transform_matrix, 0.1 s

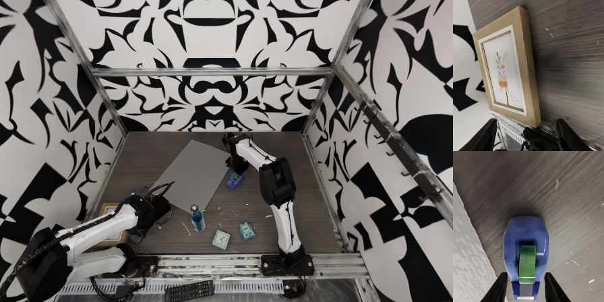R 403 -126 74, 9 -8 -99, -67 -74 0, 37. L 133 323 86, 16 60 -78, -16 -77 -62, 62. Camera -129 -56 887, 63 -2 -77, -1 -100 1
right matrix: 0.737 -0.670 0.087 0.403 -0.666 -0.742 -0.076 -0.126 0.115 -0.002 -0.993 0.074; gripper: 0.037
left matrix: 0.974 -0.161 0.161 0.133 -0.226 -0.766 0.602 0.323 0.026 -0.623 -0.782 0.086; gripper: 0.062

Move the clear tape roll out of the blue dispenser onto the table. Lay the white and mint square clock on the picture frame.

right matrix: 0.737 -0.672 0.072 0.402 -0.668 -0.740 -0.080 -0.126 0.107 0.011 -0.994 0.067
left matrix: 0.908 -0.402 0.117 0.114 -0.405 -0.770 0.493 0.297 -0.108 -0.495 -0.862 0.088; gripper: 0.066
